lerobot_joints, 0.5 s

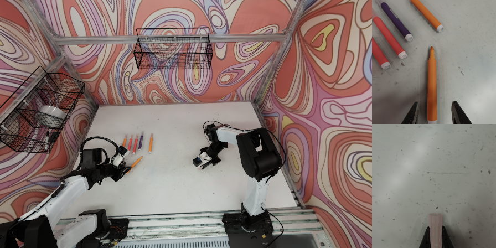R joints 18 111 66 -55 -28 -111, 257 -140 15, -29 41 -87, 82 58 0, 14. L joints 5 62 25 -20 27 35, 254 246 58, 51 -42 -75, -62 -79 2, 35. Camera -86 -45 792, 63 -2 -78, -4 -100 -1
{"right_j1.pos": 17.8, "right_j2.pos": 111.2, "right_j3.pos": 66.4, "right_j4.pos": -55.0, "right_j5.pos": -28.3, "right_j6.pos": -110.6, "right_grip.pos": 15, "left_j1.pos": 4.8, "left_j2.pos": 62.4, "left_j3.pos": 24.8, "left_j4.pos": -20.0, "left_j5.pos": 26.9, "left_j6.pos": 34.7, "left_grip.pos": 39}

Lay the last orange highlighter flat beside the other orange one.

{"right_j1.pos": 17.8, "right_j2.pos": 107.5, "right_j3.pos": 70.3, "right_j4.pos": -62.5, "right_j5.pos": -28.3, "right_j6.pos": -110.6, "right_grip.pos": 0, "left_j1.pos": 5.0, "left_j2.pos": 62.3, "left_j3.pos": 24.6, "left_j4.pos": -20.0, "left_j5.pos": 26.9, "left_j6.pos": 34.7, "left_grip.pos": 40}
